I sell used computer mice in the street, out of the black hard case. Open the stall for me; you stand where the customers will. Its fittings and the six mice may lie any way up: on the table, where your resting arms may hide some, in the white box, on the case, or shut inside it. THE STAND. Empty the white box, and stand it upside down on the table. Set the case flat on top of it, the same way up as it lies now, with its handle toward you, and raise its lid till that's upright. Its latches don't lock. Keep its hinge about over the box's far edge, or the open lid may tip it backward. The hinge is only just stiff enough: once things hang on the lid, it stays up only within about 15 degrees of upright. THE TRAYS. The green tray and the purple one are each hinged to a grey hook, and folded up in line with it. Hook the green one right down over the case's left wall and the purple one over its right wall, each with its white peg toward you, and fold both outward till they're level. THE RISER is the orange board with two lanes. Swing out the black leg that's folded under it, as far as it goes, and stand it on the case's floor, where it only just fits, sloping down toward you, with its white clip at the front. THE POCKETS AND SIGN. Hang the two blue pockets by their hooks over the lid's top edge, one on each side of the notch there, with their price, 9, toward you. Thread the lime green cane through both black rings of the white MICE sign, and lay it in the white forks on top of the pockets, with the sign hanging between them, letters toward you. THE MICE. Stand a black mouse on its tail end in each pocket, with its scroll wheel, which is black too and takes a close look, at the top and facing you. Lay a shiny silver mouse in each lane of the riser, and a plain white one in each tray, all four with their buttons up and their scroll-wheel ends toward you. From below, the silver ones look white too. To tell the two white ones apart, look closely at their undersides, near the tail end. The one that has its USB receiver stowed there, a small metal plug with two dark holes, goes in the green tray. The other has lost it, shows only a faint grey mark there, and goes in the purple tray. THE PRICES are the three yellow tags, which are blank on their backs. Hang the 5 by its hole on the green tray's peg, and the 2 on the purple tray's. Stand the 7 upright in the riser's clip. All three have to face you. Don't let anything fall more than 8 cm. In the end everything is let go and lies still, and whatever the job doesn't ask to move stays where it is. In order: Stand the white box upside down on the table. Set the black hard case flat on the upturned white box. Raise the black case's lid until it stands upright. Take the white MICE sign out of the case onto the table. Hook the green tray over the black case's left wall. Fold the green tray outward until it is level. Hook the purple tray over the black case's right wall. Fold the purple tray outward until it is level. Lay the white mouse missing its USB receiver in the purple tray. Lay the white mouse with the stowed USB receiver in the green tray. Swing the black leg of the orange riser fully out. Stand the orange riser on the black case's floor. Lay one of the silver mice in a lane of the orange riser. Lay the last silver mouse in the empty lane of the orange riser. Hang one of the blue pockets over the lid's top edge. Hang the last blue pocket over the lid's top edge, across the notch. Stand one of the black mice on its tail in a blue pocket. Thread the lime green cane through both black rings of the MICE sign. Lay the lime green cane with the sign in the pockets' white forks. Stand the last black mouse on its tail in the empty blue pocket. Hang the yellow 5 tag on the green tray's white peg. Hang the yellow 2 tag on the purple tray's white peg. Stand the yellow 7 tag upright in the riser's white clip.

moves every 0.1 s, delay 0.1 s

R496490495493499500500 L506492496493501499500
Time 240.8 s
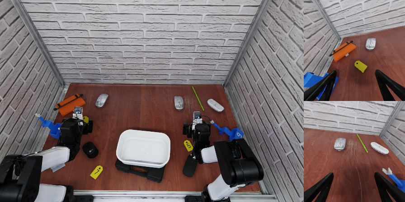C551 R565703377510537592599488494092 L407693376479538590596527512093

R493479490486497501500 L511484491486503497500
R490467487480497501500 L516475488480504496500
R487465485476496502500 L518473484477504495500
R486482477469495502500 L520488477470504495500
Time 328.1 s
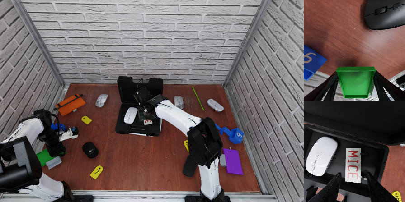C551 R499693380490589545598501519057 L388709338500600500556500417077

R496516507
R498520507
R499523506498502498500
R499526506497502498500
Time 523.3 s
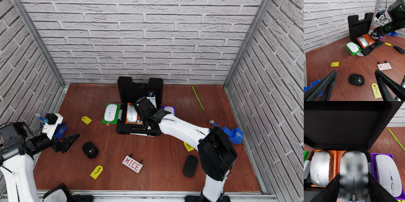C551 R503684381502565576600500497056 L419661340557540572578501438091

R492501506506504500500
R492501505505504500500
R492500505505504500500
R492500505505504500500
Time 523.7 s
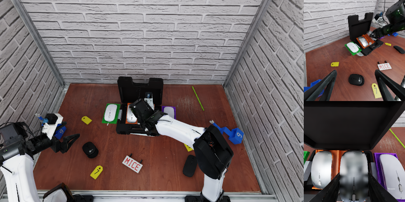C551 R500685381503563578600500496056 L419661340557540572578501438091

R495500505505504500500
R498499504504504500500
R500498504504503500500
R500498504504503500500
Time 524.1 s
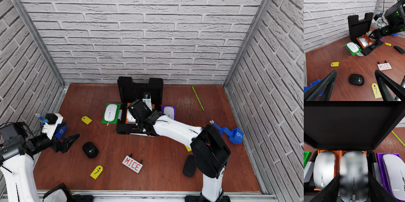C551 R498686381503562578600501496056 L419661340557540572578501438091

R500499504503503500500
R501499503503503499500
R501500502502503499500
hold
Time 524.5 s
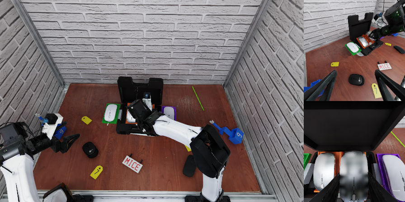C551 R499685382504561579600501494056 L419661340557540572578501438091

hold
hold
hold
hold
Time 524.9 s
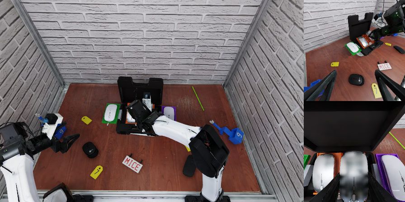C551 R499685382506560580600500493056 L419661340557540572578501438091

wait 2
R500506501
R501511503
R501511503500499500500
R502513503
R504515501
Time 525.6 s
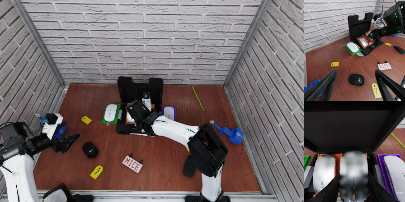C551 R498686383505559581600502493056 L419661340557540572578501438091

R504519500498499499500
R505519499497498498500
R505518500497498498500
R504518500497498498500
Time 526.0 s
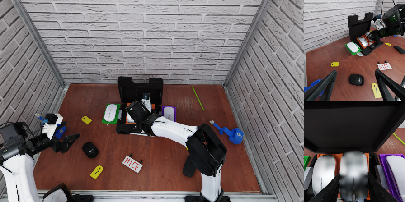C551 R497687384504558582600503493056 L419661340557540572578501438091

R504519501497498498500
R505518500497498498500
R506516499496498498500
R506513498496498498500
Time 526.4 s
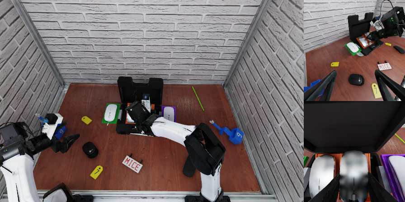C551 R497689384504557582600503493056 L419661340557540572578501438091

R505512498497498498500
R505512498497498498500
R504512498497498498500
R504510497497499498500
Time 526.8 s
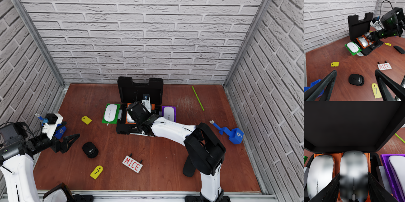C551 R497690385504558581600502493056 L419661340557540572578501438091

R502506498
R501504498
R501503499
R501502499
